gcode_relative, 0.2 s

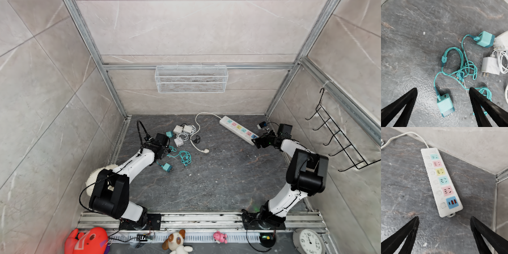R 451 -388 105, 69 26 -68, 44 -89 11, 92. L 335 253 97, 45 19 -87, 58 -80 12, 92. Camera -112 57 897, 64 0 -77, 0 -100 0

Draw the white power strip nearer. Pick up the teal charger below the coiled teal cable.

T1 G91 G1 X11.9 Y-23.5 Z-4.8 A-1.8 B4.5 C5.3 S91.6
T2 G91 G1 X-10.9 Y-19.5 Z-3.3 A-4.6 B7.2 C6.0 S91.6
